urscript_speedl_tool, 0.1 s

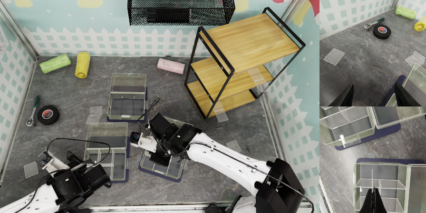R 10 761 214, -36 93 5, 27 5 96, 1. L -304 751 181, -54 53 66, 69 -17 71, 63. Camera 863, 4 88 47, 100 -4 0

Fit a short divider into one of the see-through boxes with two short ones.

speedl(in_tool([0.004, 0.003, 0.001, -0.04, -0.02, -0.01]), a=5) # right
rq_move(255) # right
speedl(in_tool([0.030, -0.054, 0.056, 0.49, -0.20, -0.47]), a=5) # left
rq_move(81) # left
